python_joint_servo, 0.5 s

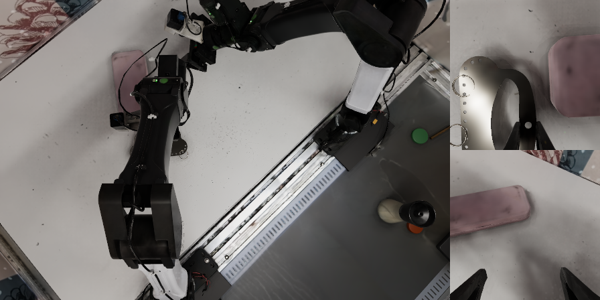R joints 17 106 55 12 -20 -15, 433 -106 74, 58 55 -59, 68 -73 -2, 82. L joints -42 122 92 -62 -21 -97, 328 82 42, 21 31 -93, 81 -59 -2, 18. Camera 86 73 770, 11 -11 -99, -69 -73 0
right.servo_j([0.299, 1.846, 0.955, 0.208, -0.353, -0.271])
right.gripper.move(0.082)
left.servo_j([-0.737, 2.137, 1.600, -1.082, -0.374, -1.692])
left.gripper.move(0.018)

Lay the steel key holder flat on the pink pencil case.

left.servo_j([-0.679, 2.072, 1.728, -1.031, -0.330, -1.016])
left.gripper.move(0.003)
